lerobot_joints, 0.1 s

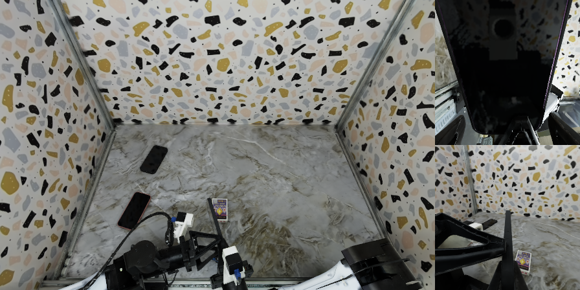R joints 106 93 42 50 88 2, 79 40 236, 96 28 2, 28 -96 -1, 9. L joints -65 19 7 12 9 -91, 82 57 220, 28 -96 1, -1 1 100, 87. Camera -138 62 889, 65 -1 -76, 0 -100 1
{"right_j1.pos": 105.5, "right_j2.pos": 92.7, "right_j3.pos": 42.1, "right_j4.pos": 49.9, "right_j5.pos": 88.2, "right_j6.pos": 1.9, "right_grip.pos": 9, "left_j1.pos": -64.5, "left_j2.pos": 18.8, "left_j3.pos": 6.8, "left_j4.pos": 12.4, "left_j5.pos": 8.9, "left_j6.pos": -90.7, "left_grip.pos": 94}

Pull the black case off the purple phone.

{"right_j1.pos": 105.5, "right_j2.pos": 92.8, "right_j3.pos": 42.1, "right_j4.pos": 49.8, "right_j5.pos": 88.2, "right_j6.pos": 2.3, "right_grip.pos": 0, "left_j1.pos": -64.5, "left_j2.pos": 18.8, "left_j3.pos": 6.8, "left_j4.pos": 12.4, "left_j5.pos": 8.9, "left_j6.pos": -90.7, "left_grip.pos": 95}
